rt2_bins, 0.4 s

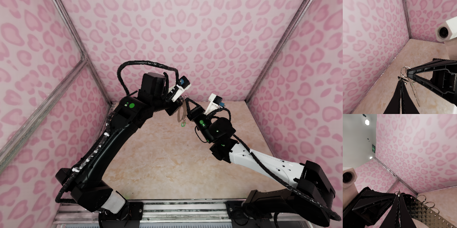R 362 -14 397, 82 48 30, 51 -40 -77, 2. L 367 24 406, 64 -61 -46, -76 -57 -30, 2. Camera -49 60 800, 64 0 -77, -1 -100 -1

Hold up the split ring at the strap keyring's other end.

0 126 131 126 178 152 149 255 128 128 128 128 128 128 255
